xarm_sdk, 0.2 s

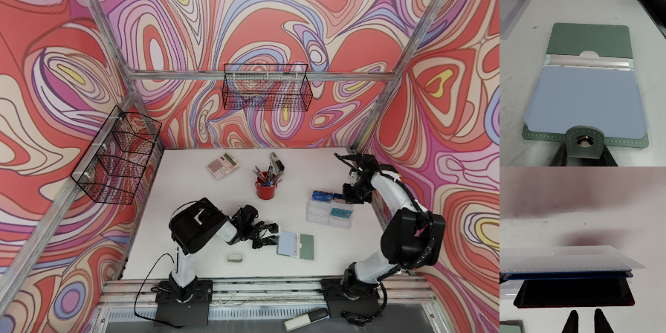R 304 -358 128, 12 -3 -99, -21 -98 0, 14. L 184 -41 13, -10 -85 -51, -99 10 2, 21. Camera -124 74 888, 63 -1 -77, -2 -100 1
right.set_servo_cartesian([304.2, -358.0, 128.0, 179.7, -7.0, -12.4])
right.set_gripper_position(128)
left.set_servo_cartesian([183.8, -41.0, 12.9, 177.4, -59.4, -93.8])
left.set_gripper_position(196)

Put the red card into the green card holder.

right.set_servo_cartesian([309.5, -357.4, 125.6, 179.7, -7.1, -12.4])
right.set_gripper_position(13)
left.set_servo_cartesian([184.0, -41.1, 12.9, 177.5, -59.3, -93.8])
left.set_gripper_position(131)
